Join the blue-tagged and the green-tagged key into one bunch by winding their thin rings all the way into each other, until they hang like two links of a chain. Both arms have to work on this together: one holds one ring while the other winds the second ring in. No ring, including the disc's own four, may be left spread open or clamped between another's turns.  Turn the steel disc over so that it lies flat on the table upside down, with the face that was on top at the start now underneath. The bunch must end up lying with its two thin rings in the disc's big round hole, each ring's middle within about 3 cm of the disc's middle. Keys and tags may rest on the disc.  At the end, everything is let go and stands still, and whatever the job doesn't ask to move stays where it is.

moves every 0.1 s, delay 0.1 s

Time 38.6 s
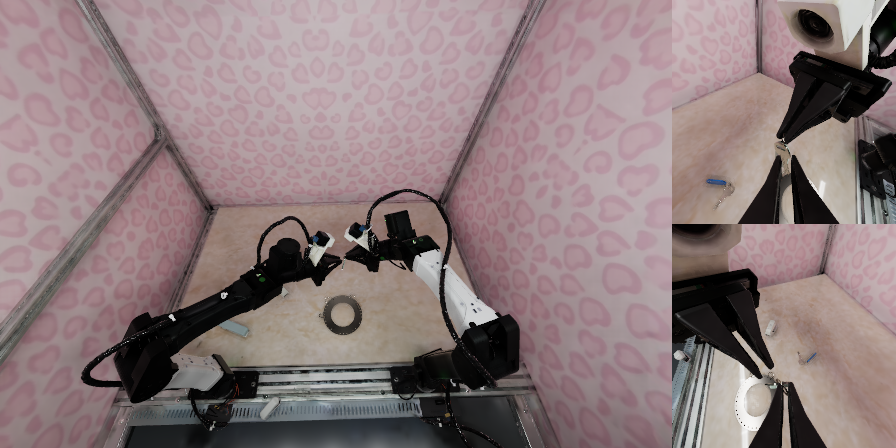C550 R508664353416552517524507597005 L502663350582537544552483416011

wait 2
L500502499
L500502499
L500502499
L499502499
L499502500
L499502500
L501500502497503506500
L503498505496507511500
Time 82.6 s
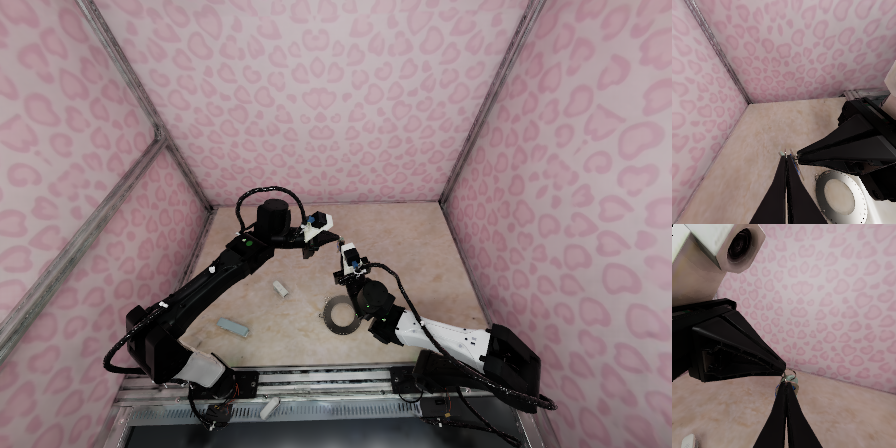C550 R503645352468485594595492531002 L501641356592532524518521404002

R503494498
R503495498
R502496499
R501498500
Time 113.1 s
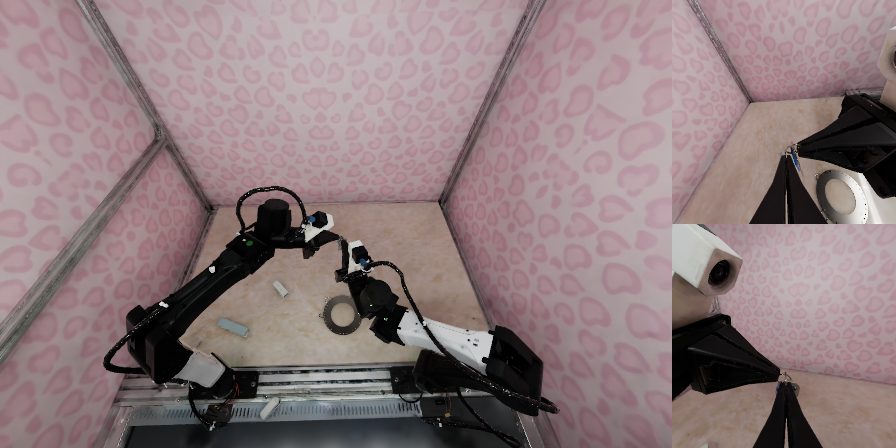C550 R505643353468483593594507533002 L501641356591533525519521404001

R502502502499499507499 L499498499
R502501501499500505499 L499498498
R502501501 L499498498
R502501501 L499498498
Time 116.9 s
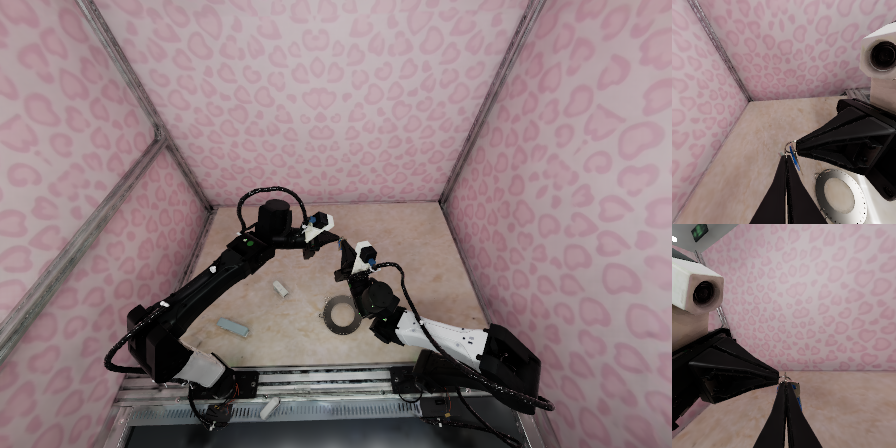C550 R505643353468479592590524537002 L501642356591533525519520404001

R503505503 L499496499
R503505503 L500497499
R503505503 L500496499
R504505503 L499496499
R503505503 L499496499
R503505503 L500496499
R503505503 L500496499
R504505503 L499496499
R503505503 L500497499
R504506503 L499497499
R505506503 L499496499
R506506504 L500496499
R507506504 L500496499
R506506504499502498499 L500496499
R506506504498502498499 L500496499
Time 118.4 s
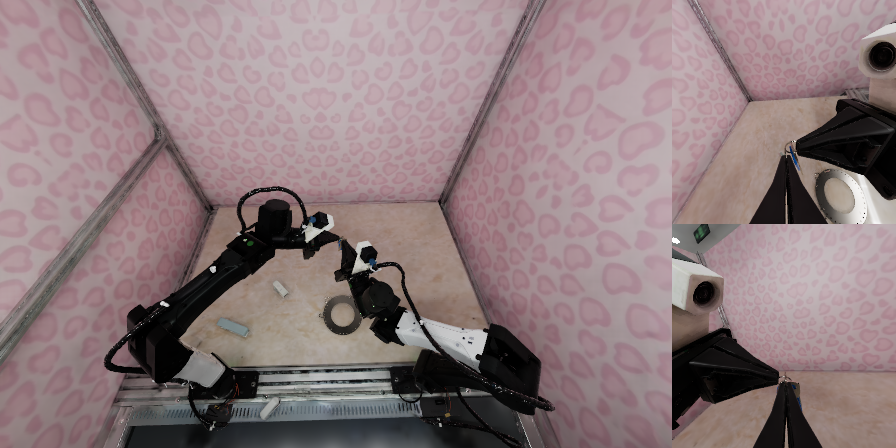C550 R505643353467478592589524538002 L501642356591533525519520404001

R506506504498503498499 L499497499
R506506503498503498499 L499496499
R506506503498503498499 L500497499
R506506503498503498499 L499497499
R506506503498503498499 L500497499
R506506503498503498499 L500497499
R506506504498503498499 L499496499
R506506503498503498499 L499497499
R506506503498503498499 L500497499
R506506503498503498499 L500497499
R506506503498503498499 L499496499
R507507504498503498499 L499497499
R508507504498503498499 L499497499
R509507504498503498499 L500497499
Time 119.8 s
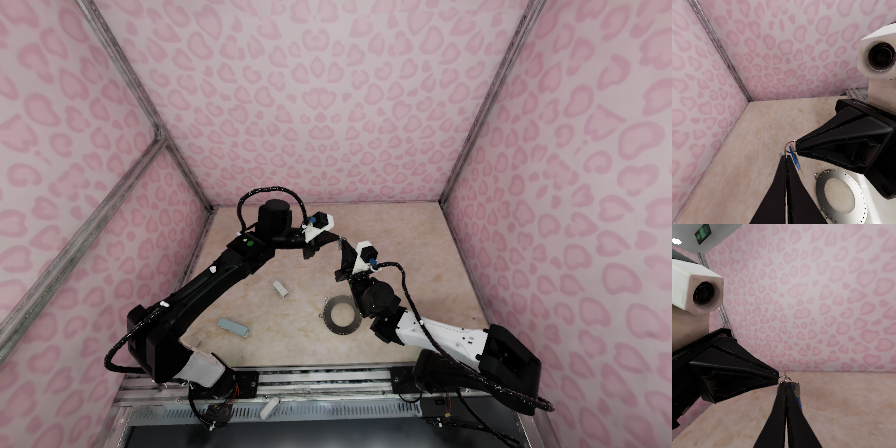C550 R505643353466478592589524538002 L501642356591533525519520404001

R509507504498503498499 L500497499
R509507504498504498499 L500496499
R509507504498504498499 L499496499
R509507504498504498499 L499497499
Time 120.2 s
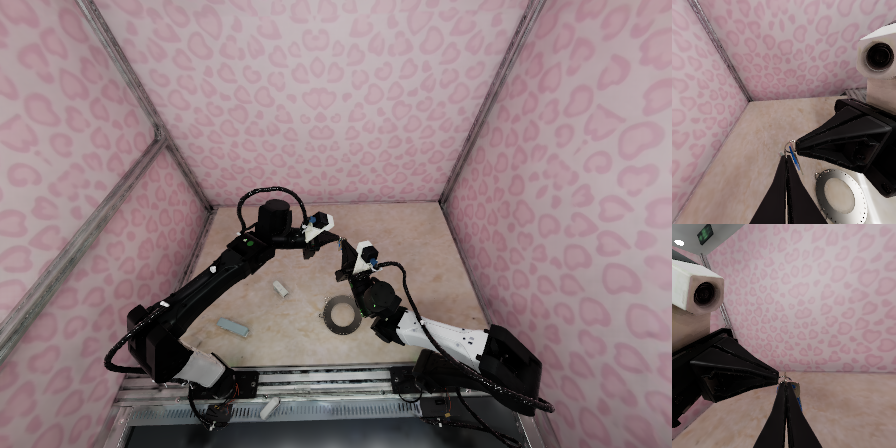C550 R505643353466478591589524539002 L501642356591533525519520404001

R509507504498505498499 L499496499
R509507504498505498499 L500496499
R509507504497505497499 L500496499
R509507504497505497499 L499496499
R509507504498505498499 L499496499
R509507504498505498499 L500496499
R509507504498505498499 L499496499
R509507505497505497499 L499496499
R509507505497505497499 L499496499
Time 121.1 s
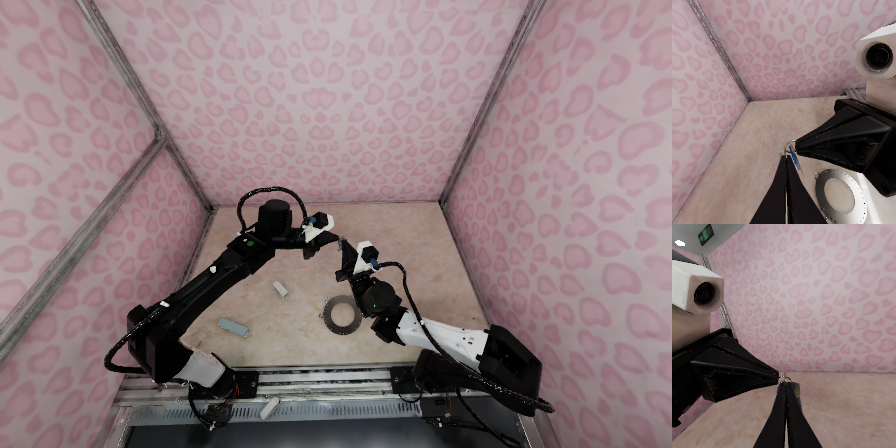C550 R505643353465478591589524540002 L501642356591533525519520404001

R509507504497505497499 L499496499
R505506502498503498499 L499496503
R487501492500493498499 L495499517504493501500
R482497489502490499499 L495502522504491502500
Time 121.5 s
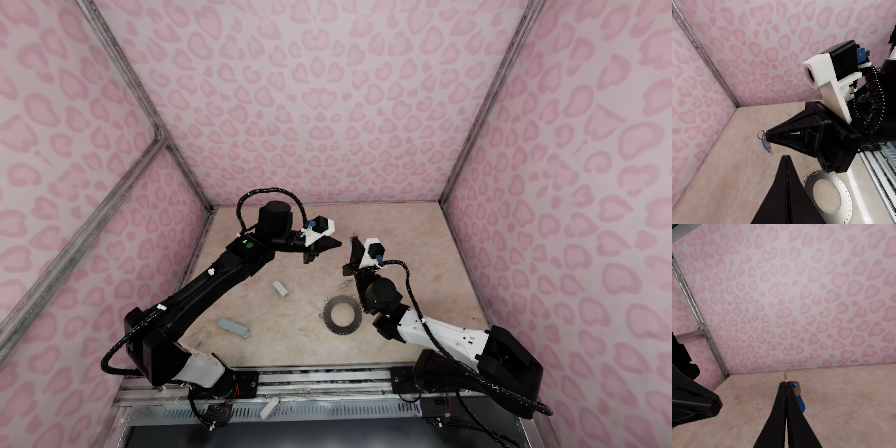C550 R512647357478482596594524525002 L503640350594532515510517402000

R484495491502491499499 L495502522504491502500
R488495493502492500499 L495502521504491502500
R492496496502494500499 L496502519503492501500
R495497498502496500499 L499501514503494501500
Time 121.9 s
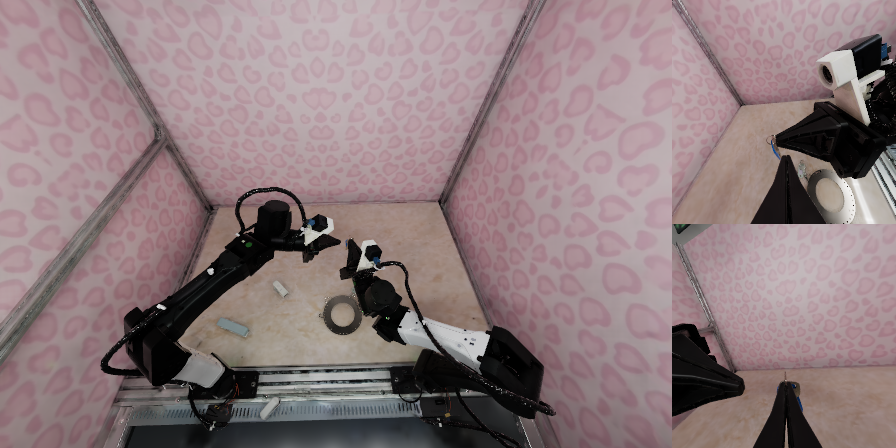C550 R509646355472481594592524532002 L501641353592532520514519403000

R497499499 L500501509502496501500
L501502506
L501500502
R501498501 L501498500
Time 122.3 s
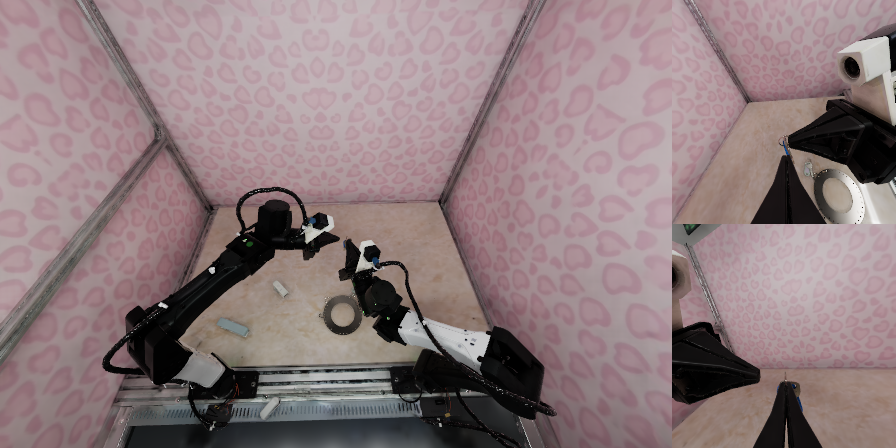C550 R508646355469481593591523534002 L501642355591533524518520404000

R502498501 L501497499
L501497498
L501498498
L501499498
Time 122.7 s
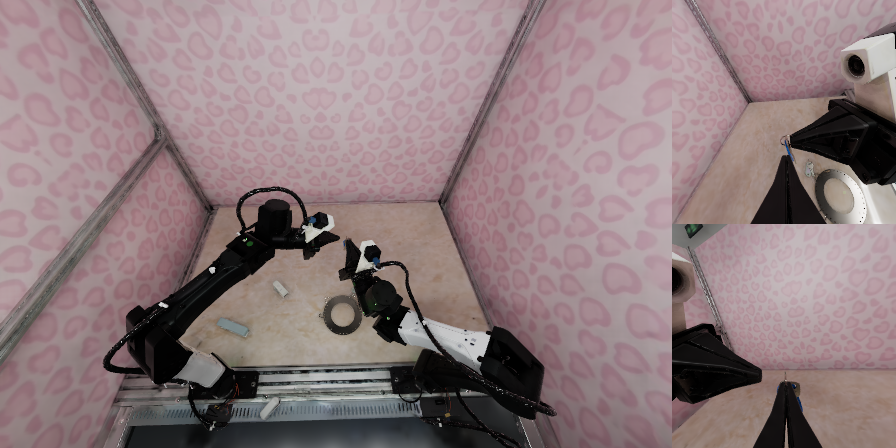C550 R508645355470480593591523535002 L501641356591533524518521404000

hold
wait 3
R500502501499494498499 L495498497500501500514
R500503501499486496499 L489496496500501500511
R500504501499480495499 L490497497497505498508
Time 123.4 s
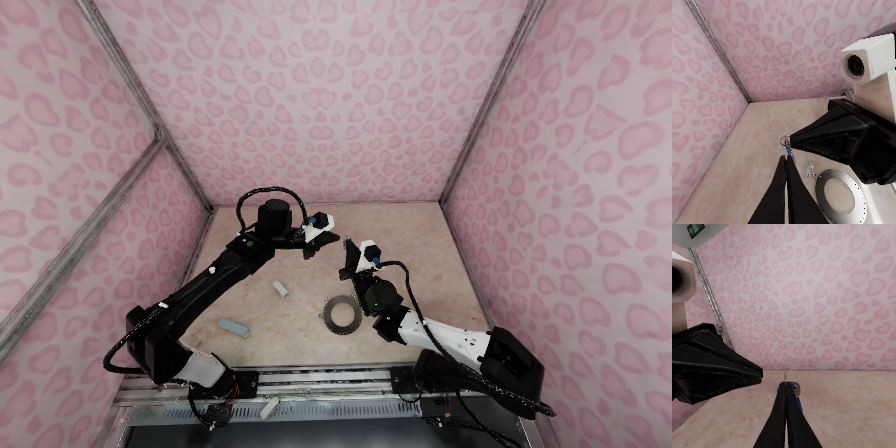C550 R509645356467480592590522537002 L501641356591533524518522404012

R497504498499475495499 L492499498494508497500
R491506495499471494499 L496499498492512496500
R487509494498469493499 L500503498490514497500
R486510492498468493499 L501509498489515498500
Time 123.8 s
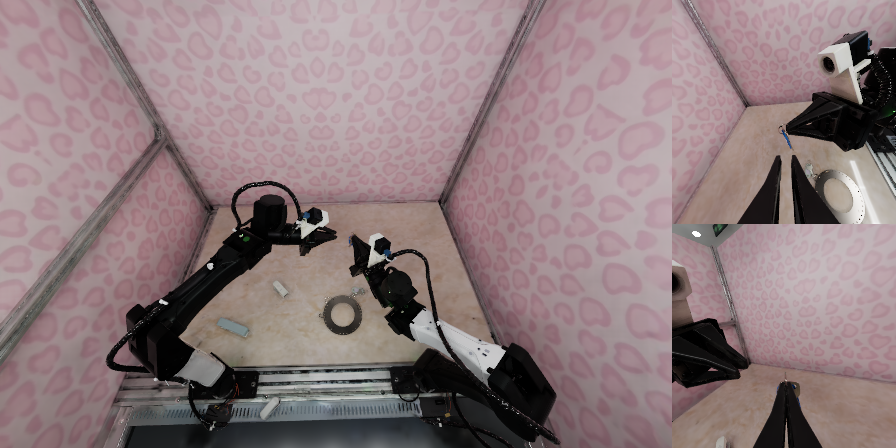C550 R512645358449481584583517554002 L500639357594529517512518402012

R486508490499467494499 L500511496488515499500
R487505489500467495499 L500509495488515498500
R487504489500467495499 L500507494488516498500
R487498488502467496499 L499507495487516499500
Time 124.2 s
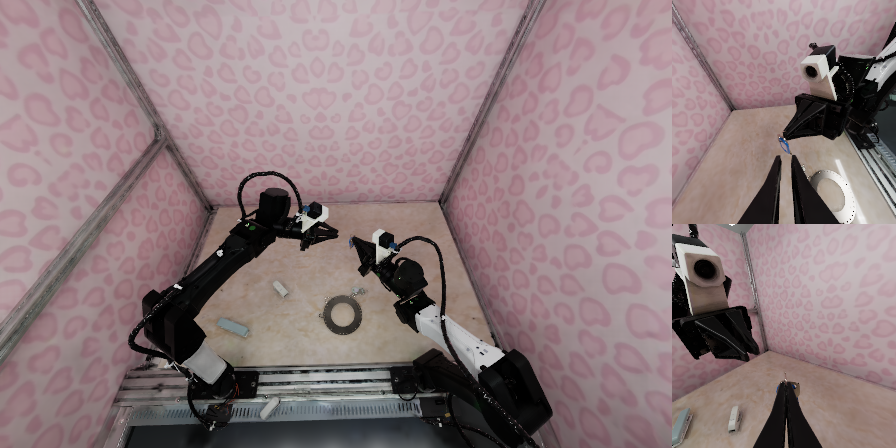C550 R512650359428487569567513573002 L501641359596528502499510400012

R489490487505467497499 L498508495487516499500
R491486487506467498499 L497509495489512500500
R493487487507468498499 L497510494490508500500
R494488487506473499499 L499509493492505501500
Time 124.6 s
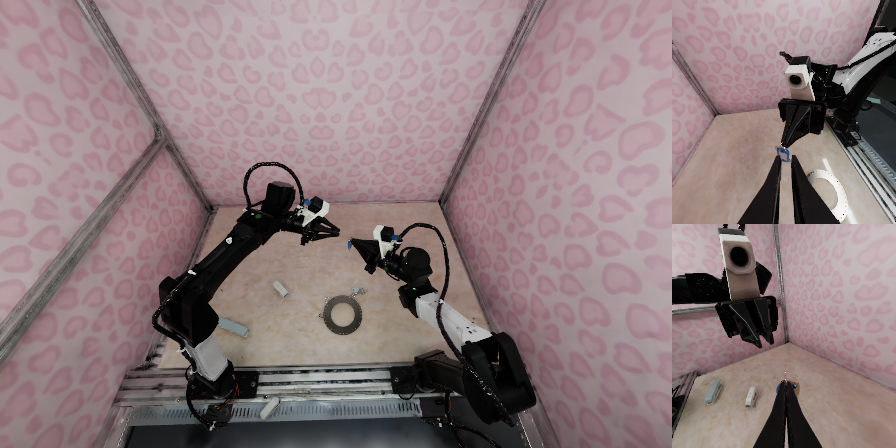C550 R511651359412489546545510589002 L502642360596527489488503401012

R495489487506478499499 L502506493494503500500
R496489487505482499499 L505506494495502500500
R497489491504484499499 L507507494495502500500
R499491495503487500499 L507508495495501501500
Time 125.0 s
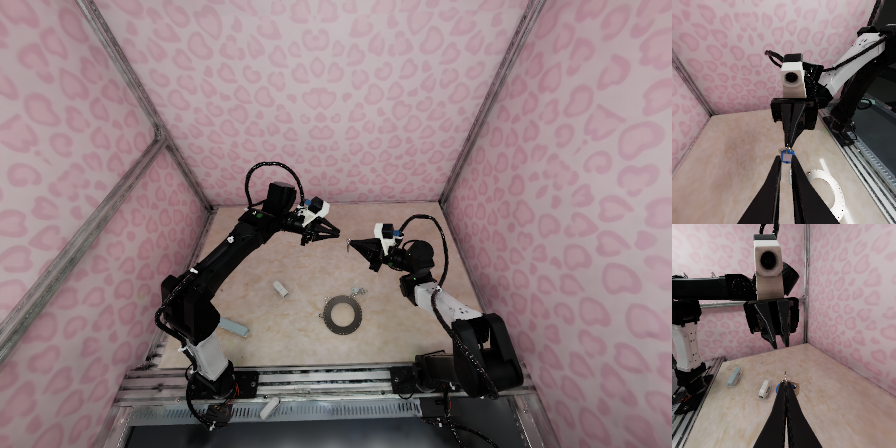C550 R510650356405488528527505596002 L502641360596526489488503401012

R499493497502491500499 L506510494494501501500
R500494497501495500499 L504511495494501502500
R500492498 L502512497494501502500
R501492500 L501511497494500502500
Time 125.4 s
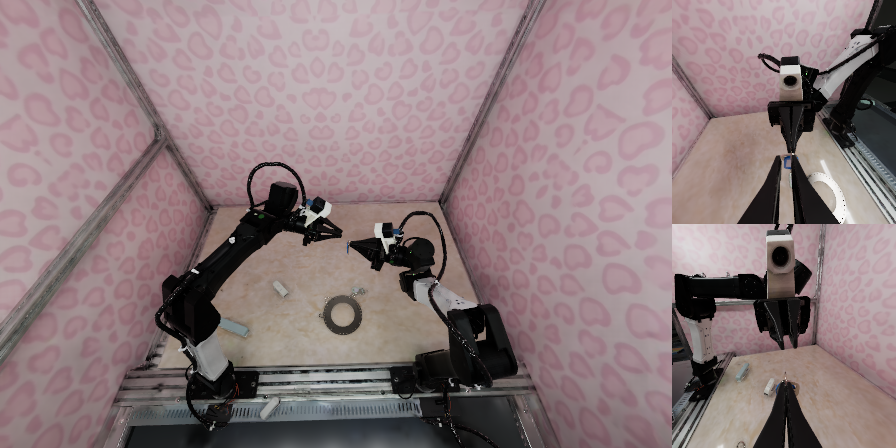C550 R510650355403488520520503598002 L504641359596525488487503401012

R501492501 L501511497494500502500
R501494502 L501511497494501502500
R501497501 L501510497495501502500
L501507497496501502500
